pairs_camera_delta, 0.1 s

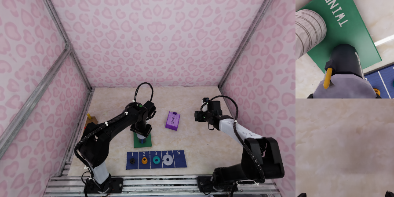R 358 109 913, 0 0 100, 100 -1 0, 80. L -37 211 825, 2 64 77, 90 32 -29, 62. Camera 884, -1 -64 -77

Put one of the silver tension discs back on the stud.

R: position x=+0 y=+0 z=+0 grip=-1 | L: position x=+0 y=+6 z=+7 rotation rx=-0.2 ry=-0.4 rz=+0.3 grip=-5
